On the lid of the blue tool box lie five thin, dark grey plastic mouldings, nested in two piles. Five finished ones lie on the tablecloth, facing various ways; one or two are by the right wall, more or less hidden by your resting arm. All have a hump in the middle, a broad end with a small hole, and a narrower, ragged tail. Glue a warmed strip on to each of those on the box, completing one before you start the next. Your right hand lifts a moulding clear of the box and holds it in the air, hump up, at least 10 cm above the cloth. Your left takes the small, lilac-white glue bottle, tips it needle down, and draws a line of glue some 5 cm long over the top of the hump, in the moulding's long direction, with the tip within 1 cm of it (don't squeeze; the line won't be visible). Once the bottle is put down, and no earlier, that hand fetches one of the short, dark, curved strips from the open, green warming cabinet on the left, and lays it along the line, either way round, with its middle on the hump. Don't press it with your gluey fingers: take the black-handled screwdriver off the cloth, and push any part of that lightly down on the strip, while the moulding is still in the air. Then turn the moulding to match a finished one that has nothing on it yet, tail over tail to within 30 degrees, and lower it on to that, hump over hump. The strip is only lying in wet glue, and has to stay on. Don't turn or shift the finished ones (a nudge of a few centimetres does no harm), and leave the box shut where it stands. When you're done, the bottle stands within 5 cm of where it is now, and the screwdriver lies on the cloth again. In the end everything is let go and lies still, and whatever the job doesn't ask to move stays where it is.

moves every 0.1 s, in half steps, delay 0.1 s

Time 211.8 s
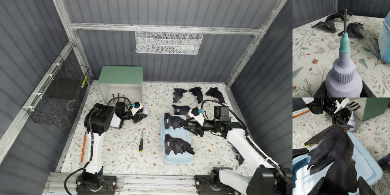C552 R557681342422551535545508589046 L502713381592522532534498406043

R500476506 L500462500506500498500
R499482504 L498472501
R499482504 L500472500
R498480507 L500472500
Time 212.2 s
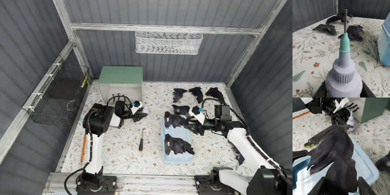C552 R557680342422552535545508589046 L502711381592522533534498406043

R498480507 L500472500
R497484505 L500472500
R498494501 L501478497
L499490498
